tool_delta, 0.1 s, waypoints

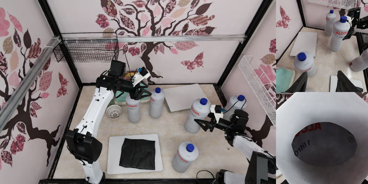R 318 705 441, -83 11 54, 55 4 84, 76. L 35 555 495, 86 47 19, 24 -6 -97, 53. Camera 918, -2 75 66, 100 2 0

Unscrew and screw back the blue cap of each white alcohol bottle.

R493512470483501501460 L501500493506497502501
